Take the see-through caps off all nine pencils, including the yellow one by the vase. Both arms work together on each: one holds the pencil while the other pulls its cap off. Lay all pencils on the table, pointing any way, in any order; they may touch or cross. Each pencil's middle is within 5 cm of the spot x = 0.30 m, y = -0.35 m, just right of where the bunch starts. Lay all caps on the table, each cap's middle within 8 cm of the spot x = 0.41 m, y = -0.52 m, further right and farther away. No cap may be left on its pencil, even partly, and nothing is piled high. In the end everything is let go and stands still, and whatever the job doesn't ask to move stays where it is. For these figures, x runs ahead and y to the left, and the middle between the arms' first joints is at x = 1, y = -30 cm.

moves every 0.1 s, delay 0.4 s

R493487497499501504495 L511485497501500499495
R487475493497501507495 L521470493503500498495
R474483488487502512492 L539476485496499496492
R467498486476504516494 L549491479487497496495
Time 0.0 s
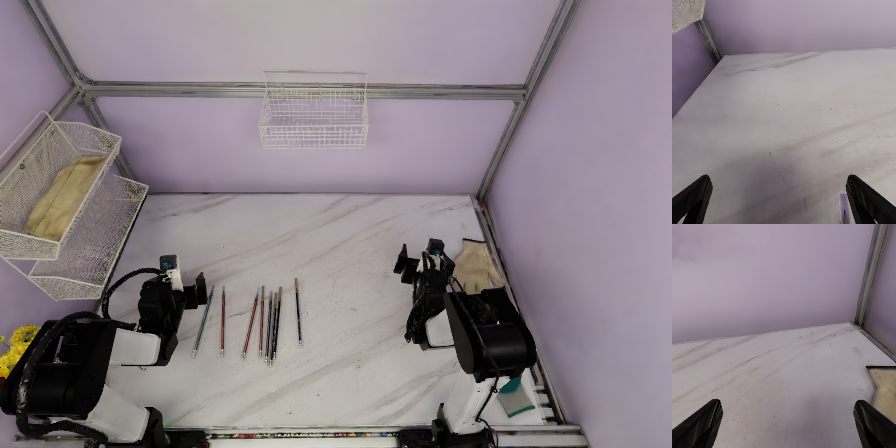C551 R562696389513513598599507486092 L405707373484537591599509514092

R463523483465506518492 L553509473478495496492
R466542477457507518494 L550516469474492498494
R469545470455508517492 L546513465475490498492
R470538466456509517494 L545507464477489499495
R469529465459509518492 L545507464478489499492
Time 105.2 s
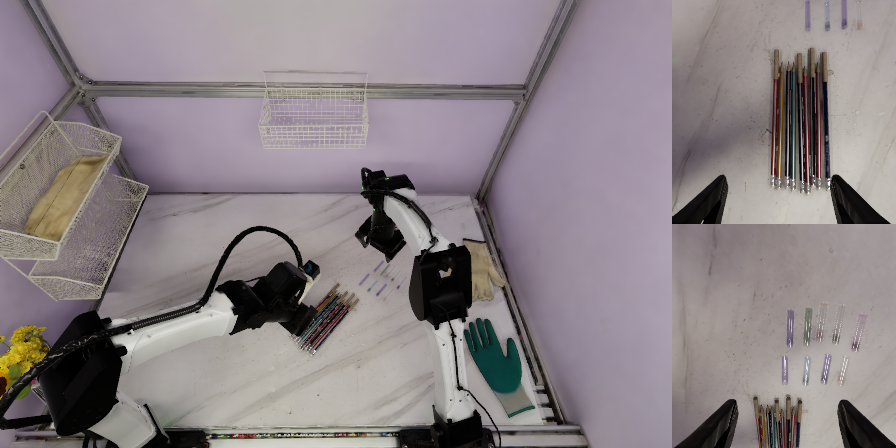C551 R533703389499600503578503438070 L485701347533585542579500438069

R500503500
R500503500
R500503500
R500503500
R500503500
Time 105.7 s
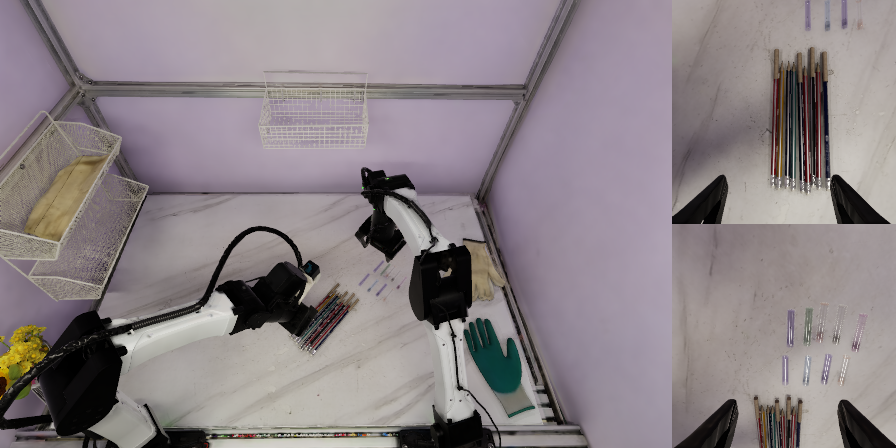C551 R533703389499600503578503438070 L485701347533585542579500438069

R500503500
R500502500
R500503500
R500502500
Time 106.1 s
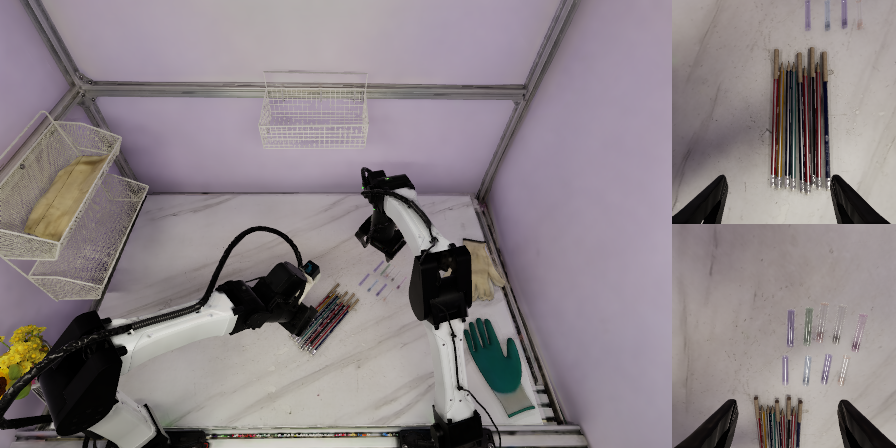C551 R533703389499600503578503438070 L485701347533585542579500438069

R500502500
done
